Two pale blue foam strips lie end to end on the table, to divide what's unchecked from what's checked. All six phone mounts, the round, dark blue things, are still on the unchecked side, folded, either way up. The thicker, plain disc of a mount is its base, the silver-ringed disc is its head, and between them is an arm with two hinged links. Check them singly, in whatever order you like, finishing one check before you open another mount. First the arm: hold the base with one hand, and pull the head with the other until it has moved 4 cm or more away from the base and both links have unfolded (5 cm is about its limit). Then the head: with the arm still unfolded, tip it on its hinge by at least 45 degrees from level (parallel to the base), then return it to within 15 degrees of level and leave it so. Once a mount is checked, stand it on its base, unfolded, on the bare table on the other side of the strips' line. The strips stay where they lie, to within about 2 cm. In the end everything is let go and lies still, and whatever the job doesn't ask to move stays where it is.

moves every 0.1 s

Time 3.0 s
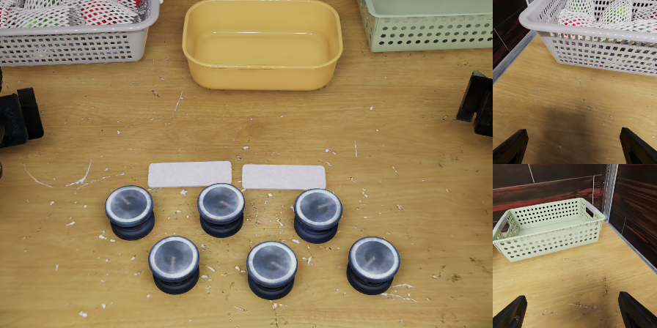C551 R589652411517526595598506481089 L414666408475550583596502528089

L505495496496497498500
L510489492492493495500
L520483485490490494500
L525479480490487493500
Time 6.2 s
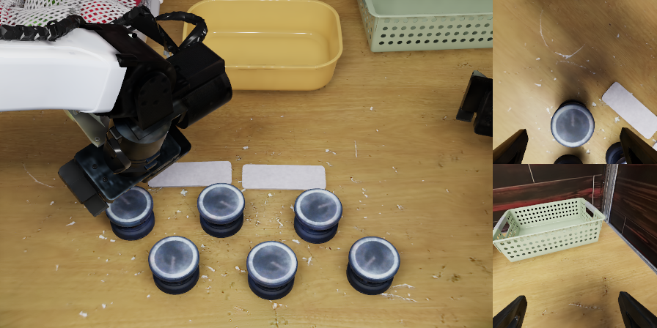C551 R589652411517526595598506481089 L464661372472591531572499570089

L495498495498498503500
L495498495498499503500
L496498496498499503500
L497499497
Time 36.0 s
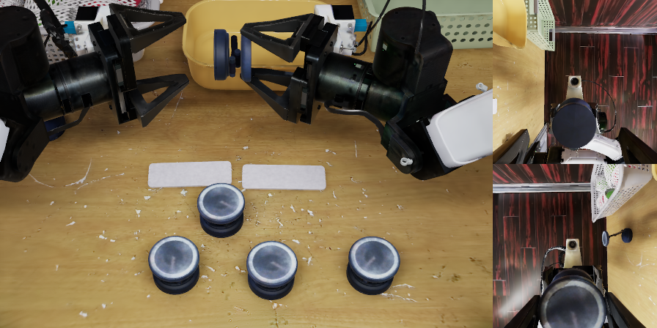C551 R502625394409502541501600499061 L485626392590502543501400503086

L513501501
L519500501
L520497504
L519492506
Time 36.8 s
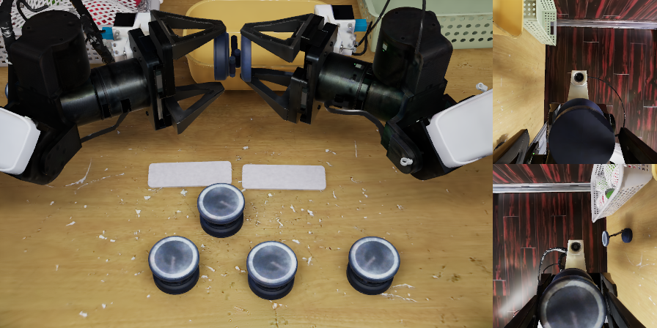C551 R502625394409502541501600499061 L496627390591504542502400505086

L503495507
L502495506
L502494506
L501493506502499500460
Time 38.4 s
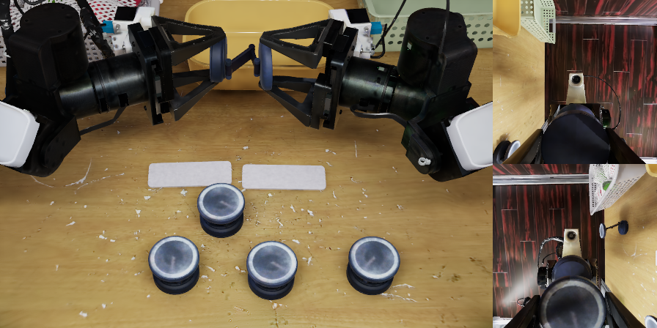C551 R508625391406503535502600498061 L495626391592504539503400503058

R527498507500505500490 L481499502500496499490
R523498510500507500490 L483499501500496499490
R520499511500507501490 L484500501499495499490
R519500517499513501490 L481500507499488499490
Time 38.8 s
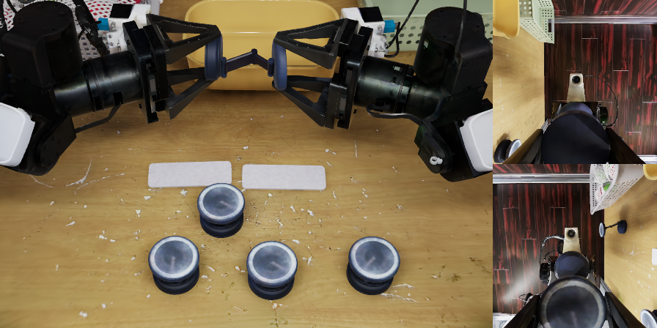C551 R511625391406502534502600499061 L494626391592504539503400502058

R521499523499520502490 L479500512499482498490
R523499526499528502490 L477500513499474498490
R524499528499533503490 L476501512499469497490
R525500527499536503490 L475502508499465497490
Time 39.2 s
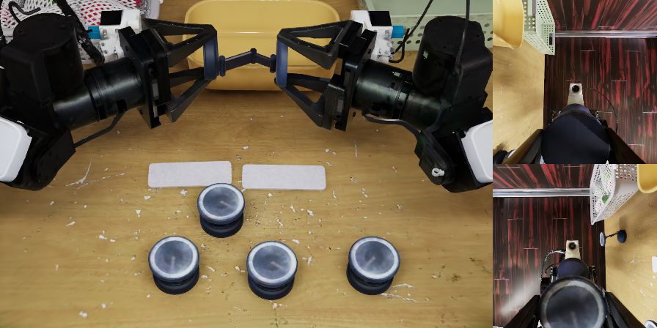C551 R512624392411501546501600499061 L493625391586503552502400502058

R525500527499538503490 L475503507499464497490
R526500526499538503490 L476502505499465497490
R526500524499538503490 L477502504499466497490
R523501521499532503490 L481503501499472497490
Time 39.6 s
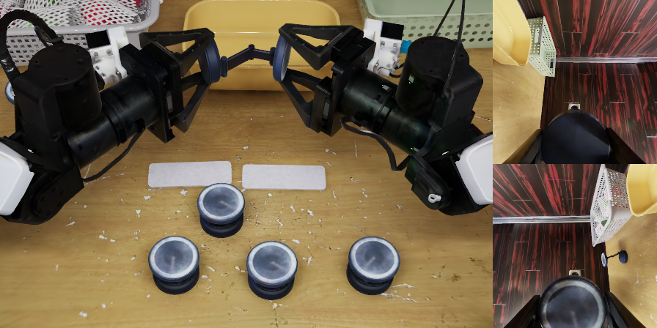C551 R513624394425500566499600500061 L493625389570502571500400502058

R521503517499527502490 L483504500499477498490
R519503514499521501490 L485504499500483498490
R518503513499517501490 L486504499500487498490
R516503511499514501490 L488504498500491499490
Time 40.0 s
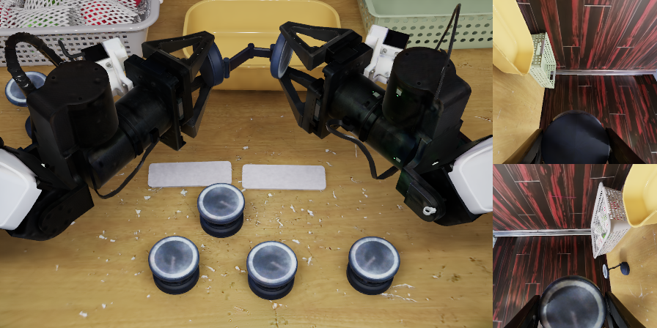C551 R513624394433499574499600500061 L493625389561501579499400502058

R514503509499511501490 L491504497499494499490
R512504508499510500490 L493505495499496499490
R510504507499508500490 L496506493499498500490
R511504507499508500490 L494506495
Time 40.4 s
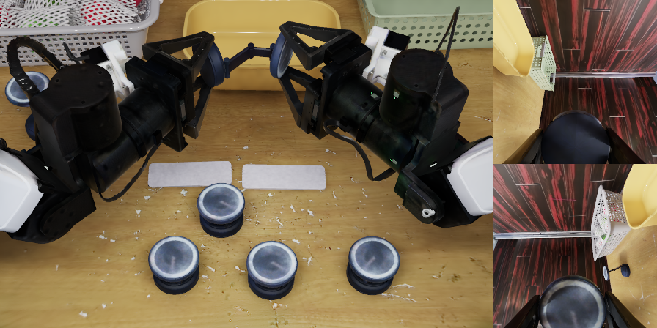C551 R513624394434499576498600500061 L493625388559501581499400502058

R511504507499508500490 L494505495
R512504508499508500490 L494505495
R512504508499508500490 L494505495
R512504508499508500490 L494506495
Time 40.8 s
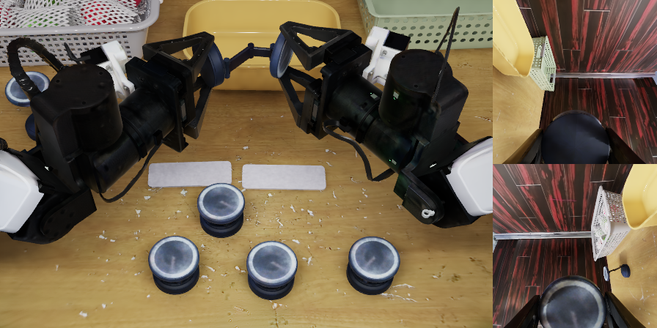C551 R513624394435499576498600500061 L493625388559501581499400502058

R512504508499507500490 L494505495
R511503507499507500490 L495505496
R511502509499507500490 L496504498
R511502509499507500490 L496503499
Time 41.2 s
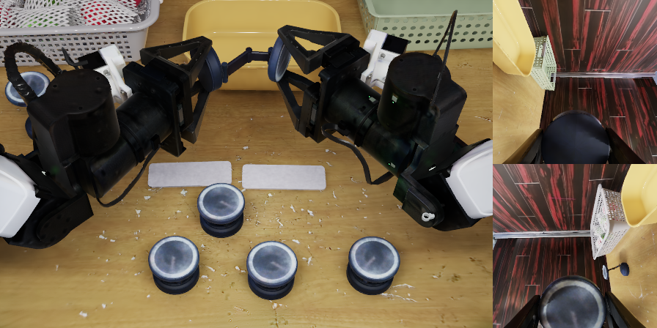C551 R513625393434499575499600500061 L492626387559501581499400502058

R512501510499507500490 L497503500
R512501510499507500490 L497503500
R506502505499500500490 L503504495500507500490
R500502501499493499490 L509504491499514501490
R497502498499486499490 L511504490499522501490
R494502497499481499490 L511503491500527502490
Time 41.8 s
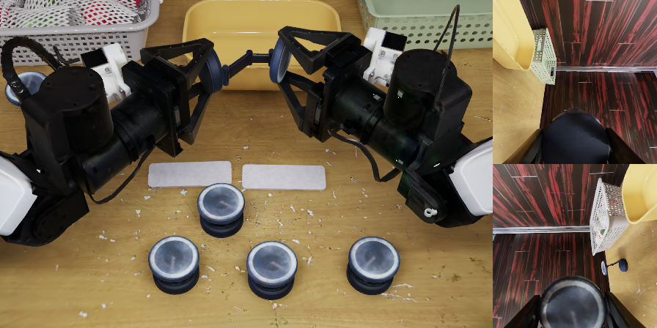C551 R513625393429500571499600500061 L492626387566501575499400502058

R493502495499478498490 L509502493500529502490
R492501495499476498490 L507501495500529502490
R492499495499475498490 L507499499500528502490
R493498494500475498490 L507498501500528502490
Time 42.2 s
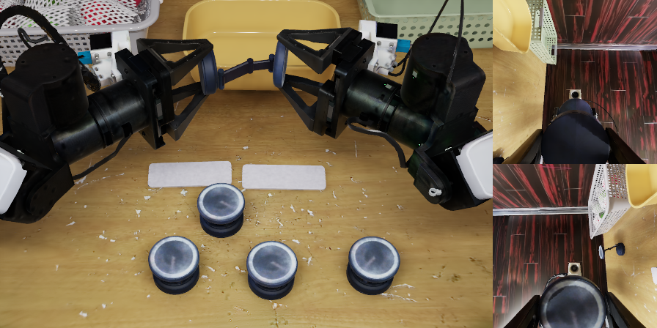C551 R512626393417502556501600498061 L492627387582503558501400503058

R494499494500477499490 L505498504500525502490
R495499493500478499490 L502499506500521501490
R496499497500484499490 L499498509500514501490
R498497500500489499490 L497497512500507500490
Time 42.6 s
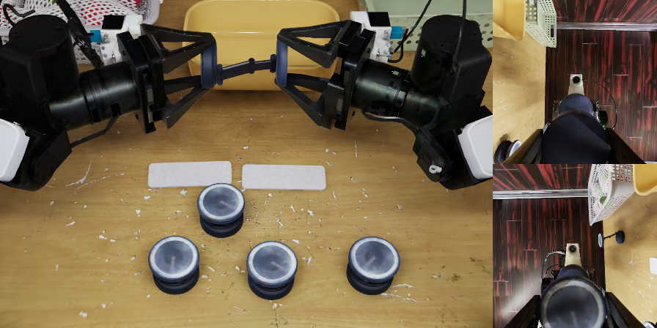C551 R512626393410502543502600498061 L493627389590504543503400503058

R498497501501493500490 L497496510500503500490
R498498500500495500490 L497497509
R498499500500496500490 L497498508500500500531
R498498499500496500490 L497498508500500500531
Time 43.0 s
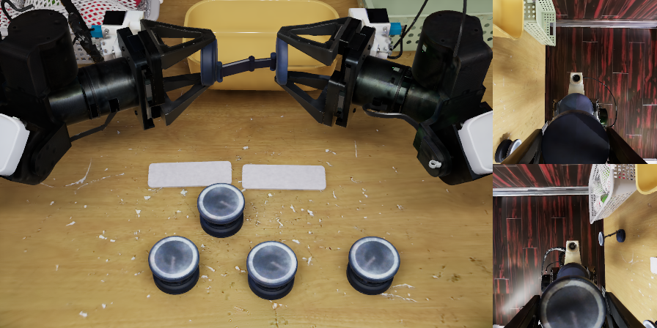C551 R512625394410502543502600498061 L492626390591504542503400503073

R498498499500496500490 L497498508500500500528
R494498495500494500490 L501498504
R492498494500493500490 L503498500
R493499494500494500490 L503499499
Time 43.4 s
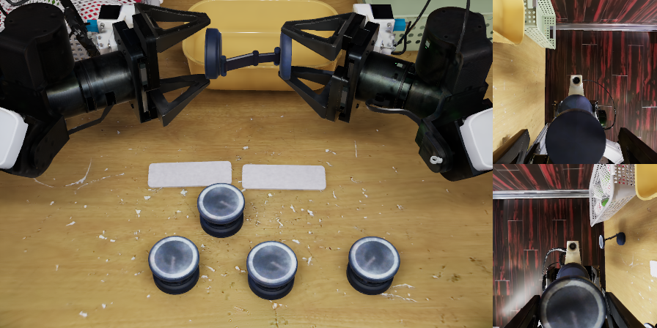C551 R513625395410502543501600499061 L492626392591504542503400503086

R503501497500496500490 L496500499
R513503499 L489501499
R520505502500498494490 L484503498499499505500
R524507504500499488490 L482505496499499511500
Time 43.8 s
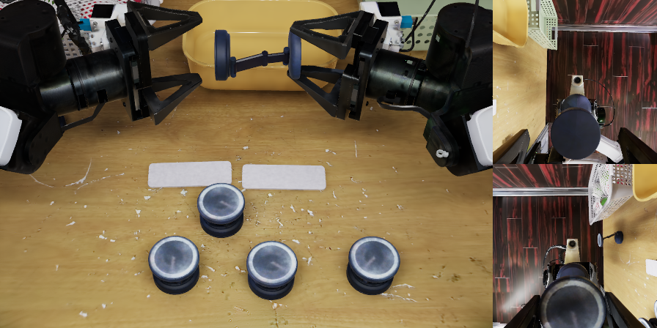C551 R517626396409504541504600499061 L488627393590506542505400505086

R522508502500497481490 L483507490499499516500
R520506501502496477490 L484508489500500519500
R521512500500496474490 L488515488499500521500
R522522498497496472490 L490522488498499522500
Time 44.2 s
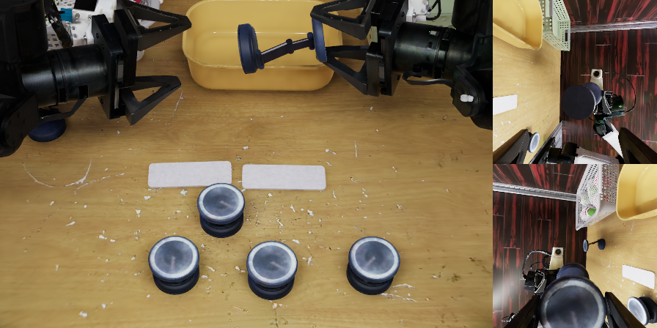C551 R523623401411520542524597505061 L484627391588520543520402504086

R523529496495497471490 L492527487497498523500
R523529494495497471490 L494527486497498524500
R524528494496497471490 L497524486499498524500
R526528495496497470490 L498522487499498524500
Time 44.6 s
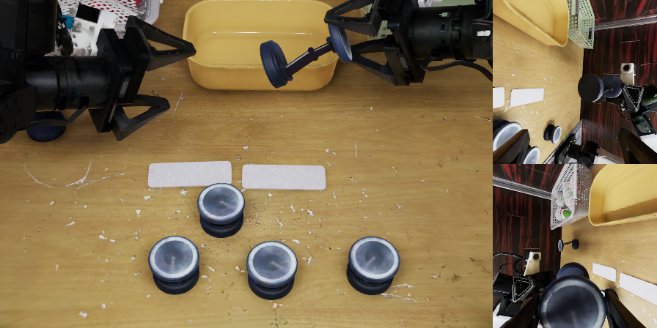C551 R529626403419541541548587507061 L484633387582539542540409507086

R527530497496498470490 L498522487500497524500
R527531496495498470490 L498522489500497524500
R527530496495498470490 L498520489500496524500
R528527497496499470490 L497519490501496524500
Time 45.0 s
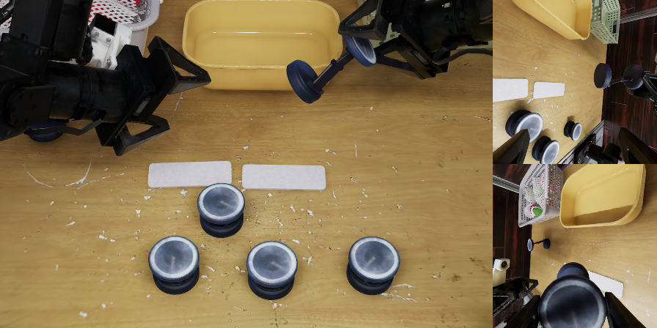C551 R535631405433562540570571509061 L486639383572557541559419509086

R528526497496499470490 L497519491501496524500
R529525497497499470490 L497520492501496524500
R528525498497499470490 L497521493500495524500
R528525498497499470490 L497522493500495525500
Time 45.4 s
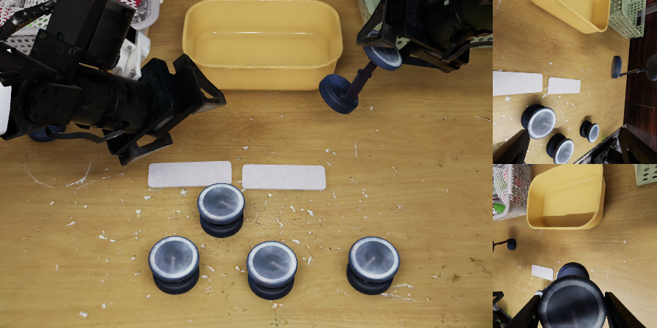C551 R543636408452577542587549510061 L488643379559570541574433509086

R526525498497499470490 L496522493500495525500
R525524498497498470490 L495521493500495525500
R525524498497499470490 L495520494500494525500
R525524499498499470490 L494520494500494524500
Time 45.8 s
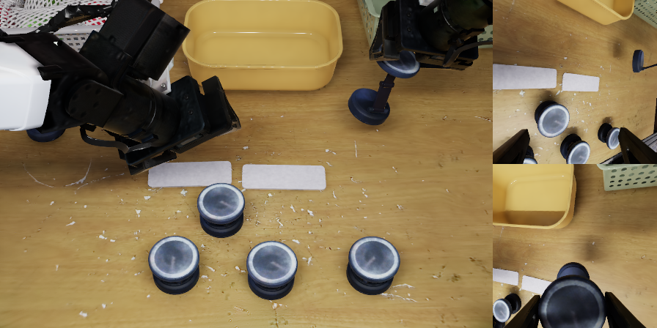C551 R548642410474587542596524512061 L491649377542581540586450509086

R524524498498499472490 L494519494500494524500
R523524499498500474490 L493519493500493524500
R521526499498500481490 L493518493500493524500
R519527498498500488490 L492518493501493524500
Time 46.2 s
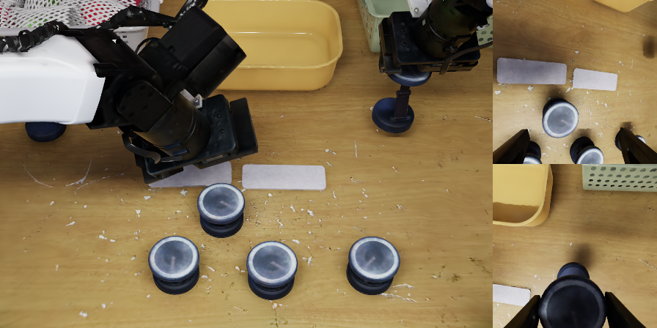C551 R553648411491590542599504513061 L494654374525588540595469510086

R515523496498500493490 L489513496501494519500
R511523494497501495490 L488512496501494518500
R510521495497501496490 L488509497501495516500
R509522495497501497490 L490509497501495515500
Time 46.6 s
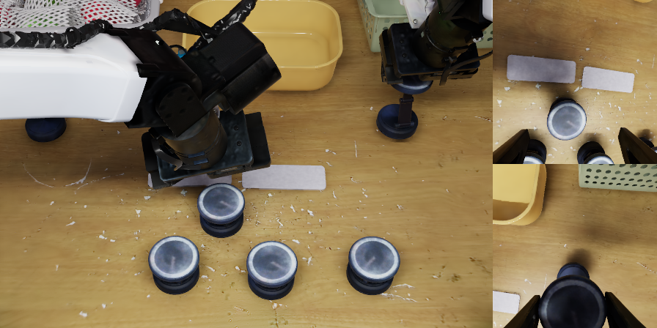C551 R554652412493590543599501515061 L495657373512591539598482512086

R509521494497501497490 L490509496501496514500
R508519493497501497490 L489509496501496514500
R506516493497501498490 L489509497502496514500
R506515493496502498490 L490509497502496515500
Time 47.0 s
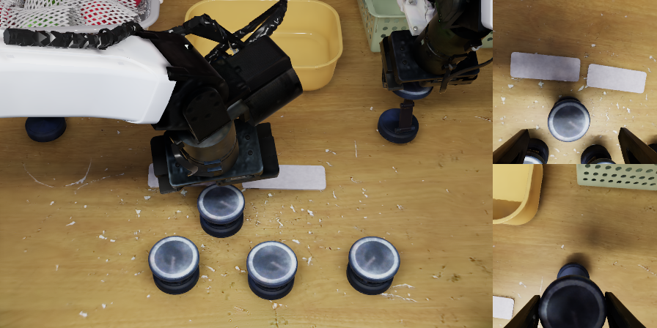C551 R555654412493590544599500515061 L495660372503592539599491513086

R506516492496502498490 L489509496502496515500
R506515491495502498490 L489506497502497512500
R506514490495502498490 L487503498502497509500
R506512490496502498490 L487501499502497507500
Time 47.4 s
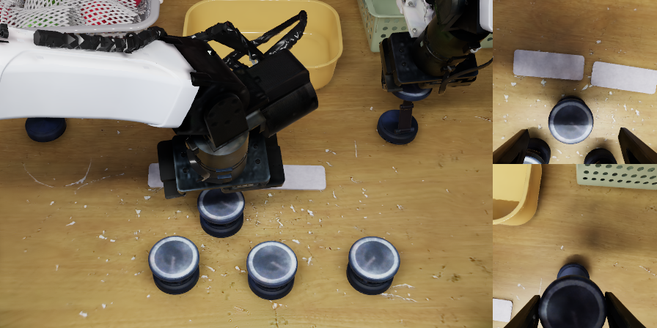C551 R555655413493590543599500515061 L495662372497592539599498514086

R506511490496502498490 L488500500502497507500
R506511490496502498490 L489500500502498506500
R505510490496502498490 L490500500502498506500
R505509491496501498490 L491501499502498505500
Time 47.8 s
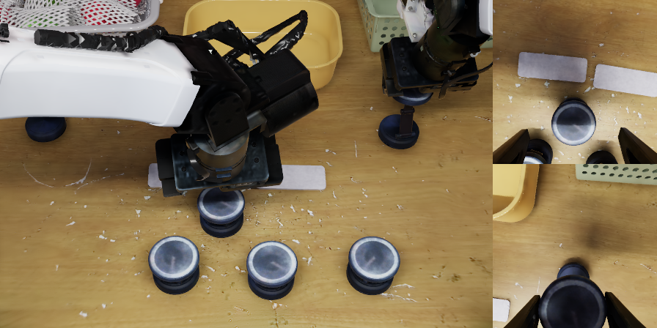C551 R556657412494590542599500514061 L494661372494591540599500515086

R504506493497501498490 L493501499501499504500
R503503495 L496501499
R502502496 L498501499
R501502497
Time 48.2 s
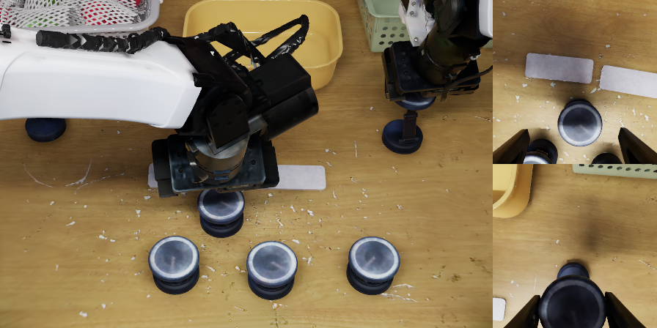C551 R556658411496591541599498514061 L493661372491591541599502516086

R500501498
hold
hold
hold
R500500499500500500529 L503509499
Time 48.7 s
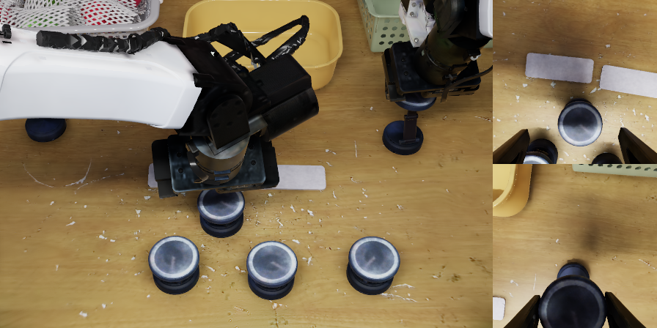C551 R556658410496591541599498514062 L493661372491591541599503516086

R500500499500500500529 L505517499
R500500499500500500525 L505525498
L504529498
L503528499
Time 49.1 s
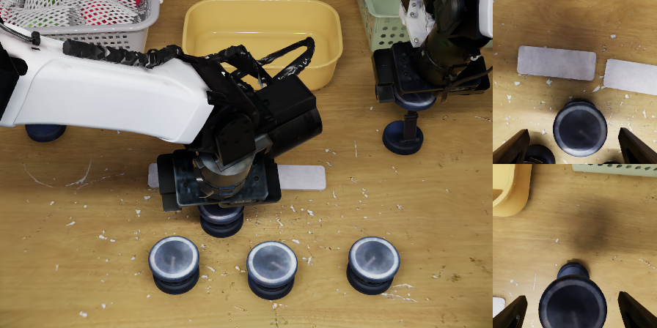C551 R557658410496591540599498514088 L493668371489591539599505515086

L504527501
L504520502
L504515502
L503508502
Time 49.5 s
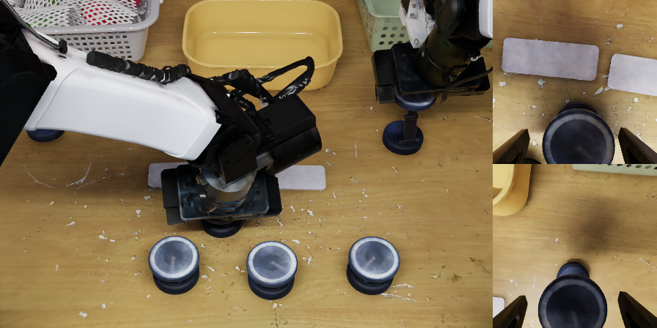C551 R557658410496591540599498514088 L494674371490591540599504515086

L502505501
L500505500
L499505499
L498504499500500500460
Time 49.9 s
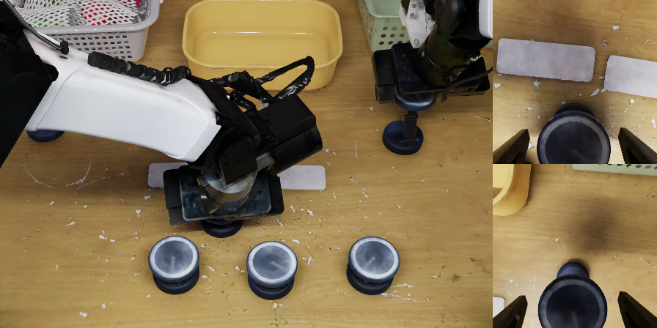C551 R557658410496591540599498514088 L495674372491591540599503516078

L498504499500500500460
L498504499500500500460
L498504499500500500460
L498504499500500500460
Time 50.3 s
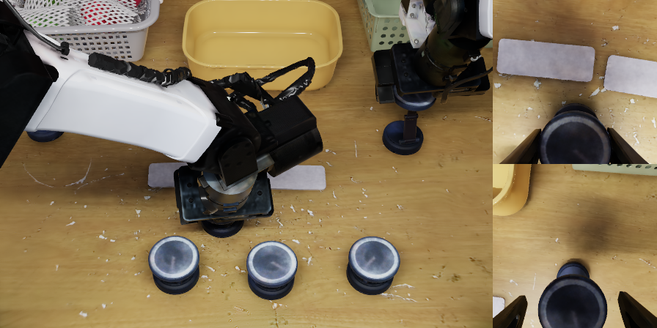C551 R557658410496591540599498514088 L495674371491591541599503515061

L498504499499500500460
R499492500 L499497500500500494490
R498484500 L499490500500500488490
R495476499 L500482501500501481490
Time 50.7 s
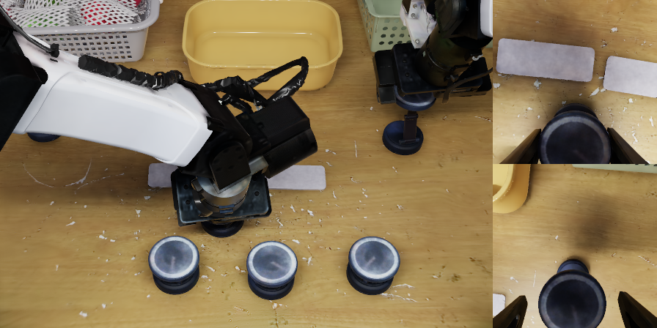C551 R557657409496592539599498513088 L494674371495591542599498516061

R493469501 L503474503500502476490
R489467500501501506500 L506466507501503472490
R485470497499500512500 L512460511503504469490
R481474494498500519500 L516457513504505467490
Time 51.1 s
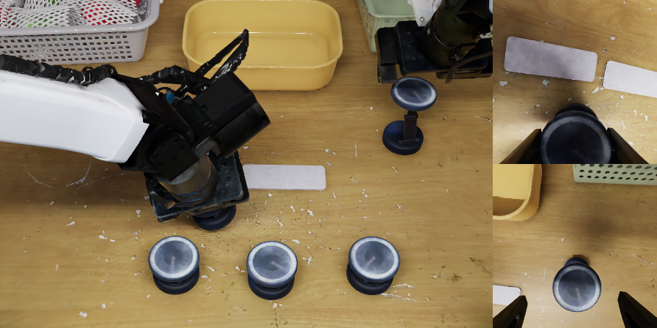C551 R555648409493591541599503512088 L491668372514590541596477518061

R477476493498500524500 L516458514505506467490
R475476492498501527500 L517458514505507467490
R472475493498500529500 L517456515506507467490
R469476493498500530500 L518453516507507467490
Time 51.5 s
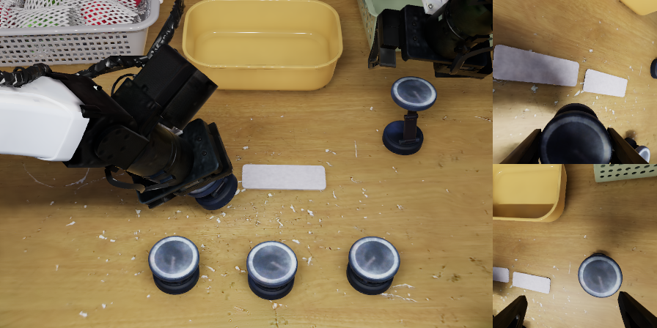C551 R550642406473588540596525509088 L490662375536584541587454518061

R468478492498500531500 L518451516508507466490
R467480491498500531500 L518449516509507465490
R467481491498499531500 L517448516509507465490
R466481493499499532500 L518445517510507464490
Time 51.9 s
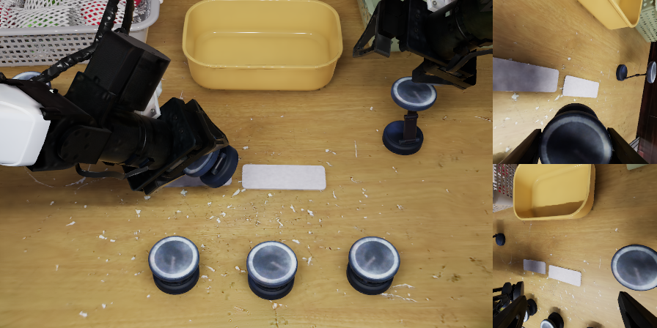C551 R543638403452579538586550506088 L490656379555571543572433518061

R466480494500499532500 L518442517510507463490
R466479495500500532500 L517440517511507463490
R466477496501500532500 L516438517512507463490
R466476497502500532500 L516435517512507463490
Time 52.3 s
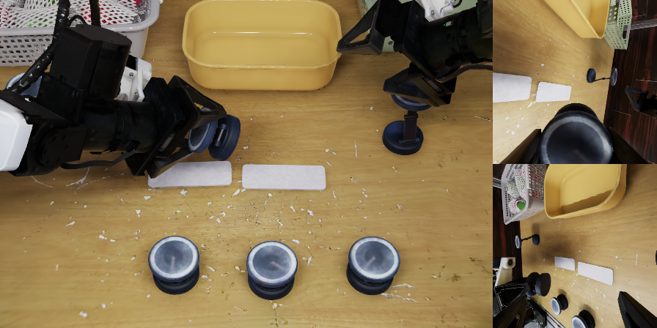C551 R536635400433564538570572500088 L492649384572553544551416517061

R466476497502499532500 L515435516513507463490
R464475496503499531500 L514438516512507463490
R463473496504498531500 L513440514512507464490
R464472496505499532500 L514441512513507466490
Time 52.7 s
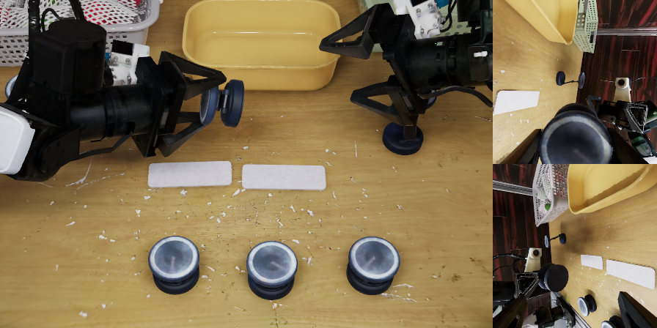C551 R528634396420546539548588495088 L494641389584530546526405517061

R466471498505499531500 L515441509514507469490
R475471501506498524500 L512445504515506476490
R477469502507498522500 L507452500514505482490
R479473502507499520500 L504458498513504487490
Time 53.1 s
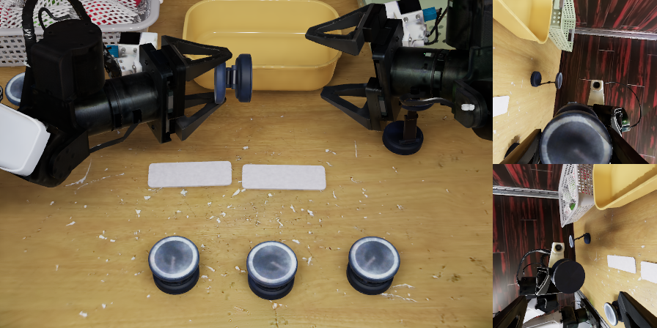C551 R522630395413526541527596495088 L497635392588514546509401513061

R479483498505498518500 L503465497512504491490
R483486499504498515500 L502472496511504493490
R487484502505499513500 L502475496510504494490
R488484502506500512500 L501477497509503495490
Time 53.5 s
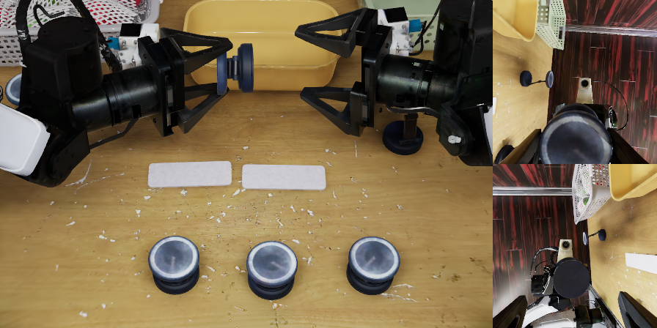C551 R518629394410514541513599495088 L497631392589508544504401509061

R487487500505500511500 L500482498507502496490
R487490500504500510500 L500486499505501498490
R489489501504500509500 L499490500504500498490
R492490501504500507500 L499493501
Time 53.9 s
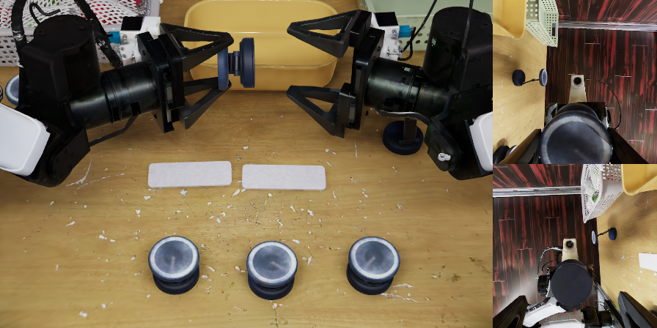C551 R515628394409507541505600495088 L498629391590504543502400505061

R495492501505500505500 L499494501
R496494501504500503500 L499496501
R497497501504500502500 L499498501
R497498501503499501500 L499498501
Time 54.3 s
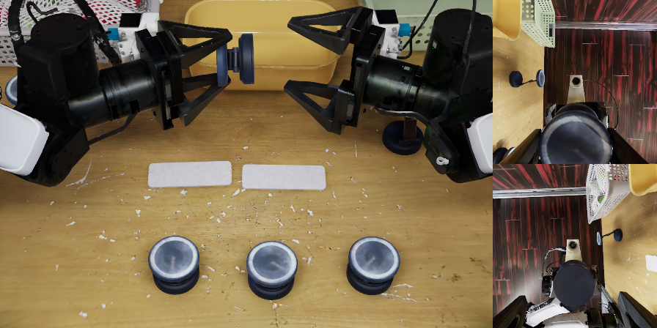C551 R515626394409503542502600496088 L498628391590503543501400503061

R497499500503499501500
R497500500
R497498500
R499499500
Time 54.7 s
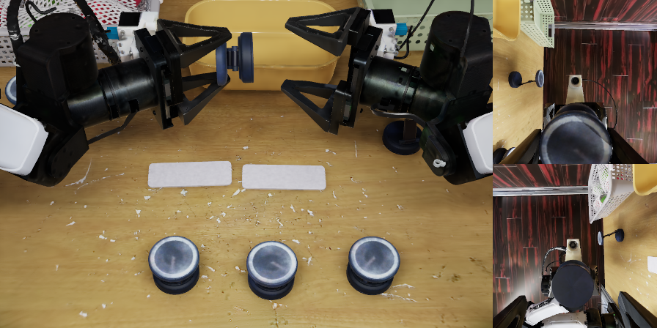C551 R514626394409502541501600498088 L497627391590502543501400503061

hold
hold
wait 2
R493500501
R485500501
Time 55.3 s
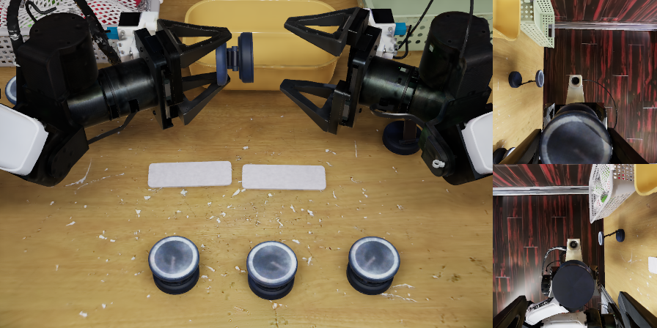C551 R513626394409502541501600498088 L497627391590502543501400503061

R478499502
R476496504501501499500
R478494507502503499500
R478495508501503499500
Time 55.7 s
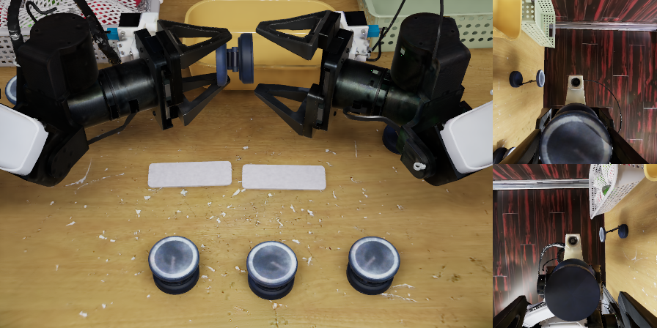C551 R505626393408502539502600498088 L497627391590503543502400504061

R484498508501503499500
R489499508500503499500
R495498507500503499500
R496497506
